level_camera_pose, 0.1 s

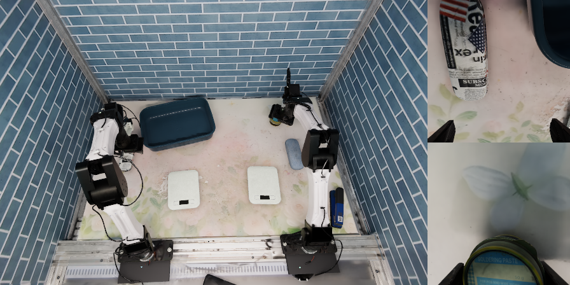R 303 947 705, -16 90 40, 93 27 -25, 66. L -362 863 471, -1 100 3, 100 0 6, 86. Camera 980, -1 86 51, 100 1 0
R576737426484590540593527475066 L409716368499600503600500506086

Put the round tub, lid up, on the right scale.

R576734426484590540593527475061 L402718373500600500600500504086
